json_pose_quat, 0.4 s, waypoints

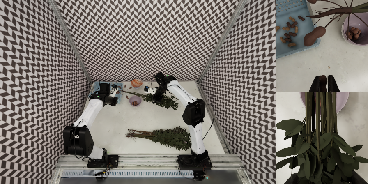R 414 -56 144, 6 35 -93, 98 -21 -1, 72. L 381 251 173, 52 -16 -84, -36 -93 -4, 12. Camera -115 55 888, 63 2 -78, 0 -100 -2
{"right": {"position": [0.414, -0.056, 0.144], "rotation": [0.118, -0.765, -0.618, -0.137], "gripper": 0.072}, "left": {"position": [0.381, 0.251, 0.173], "rotation": [0.032, 0.941, -0.181, 0.285], "gripper": 0.012}}

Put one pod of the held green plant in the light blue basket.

{"right": {"position": [0.411, -0.056, 0.142], "rotation": [0.120, -0.761, -0.623, -0.133], "gripper": 0.068}, "left": {"position": [0.413, 0.295, 0.162], "rotation": [0.004, 0.934, -0.215, 0.284], "gripper": 0.008}}
